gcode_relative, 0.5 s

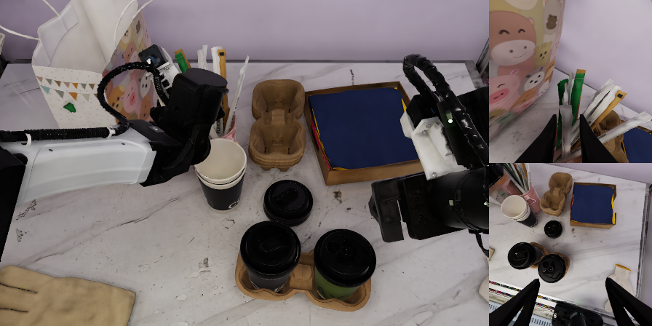R 206 -228 249, 55 15 -82, 26 -96 0, 93. L 466 83 174, 92 16 -36, 29 -88 37, 27. Camera -104 -30 722, 61 2 -79, 2 -100 -1

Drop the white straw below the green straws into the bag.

T1 G91 G1 X0.0 Y0.0 Z0.0 A0.0 B0.0 C0.0 S93.1
T2 G91 G1 X0.2 Y-0.2 Z-0.4 A-0.2 B-0.1 C0.4 S20.1
